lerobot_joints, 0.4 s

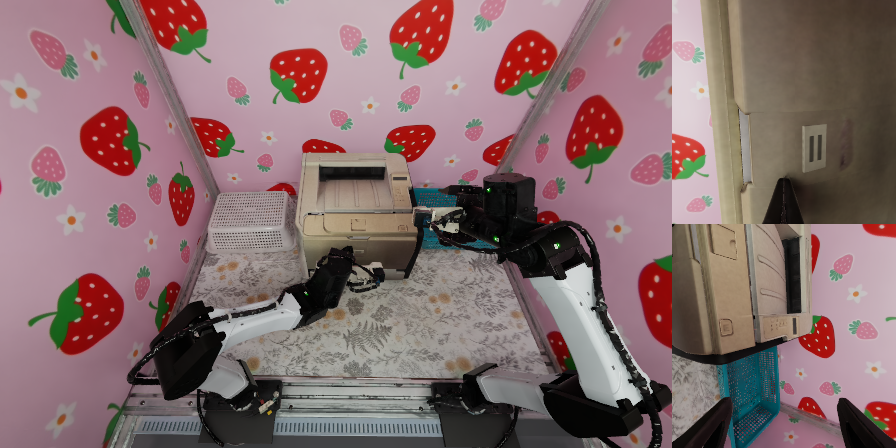R joints 23 73 99 -58 3 -75, 313 -181 415, 80 29 -52, 55 -5 83, 80. L joints -53 83 47 18 -34 77, 327 25 226, 92 -29 -26, -26 2 -96, 0. Camera -127 55 888, 64 1 -77, 1 -100 0
{"right_j1.pos": 23.5, "right_j2.pos": 72.6, "right_j3.pos": 99.1, "right_j4.pos": -58.0, "right_j5.pos": 2.9, "right_j6.pos": -75.1, "right_grip.pos": 84, "left_j1.pos": -53.1, "left_j2.pos": 83.1, "left_j3.pos": 46.9, "left_j4.pos": 17.9, "left_j5.pos": -34.1, "left_j6.pos": 76.7, "left_grip.pos": 0}

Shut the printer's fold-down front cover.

{"right_j1.pos": 23.7, "right_j2.pos": 72.4, "right_j3.pos": 97.9, "right_j4.pos": -60.7, "right_j5.pos": 1.1, "right_j6.pos": -75.3, "right_grip.pos": 85, "left_j1.pos": -49.3, "left_j2.pos": 85.7, "left_j3.pos": 50.9, "left_j4.pos": 16.8, "left_j5.pos": -32.2, "left_j6.pos": 76.6, "left_grip.pos": 0}
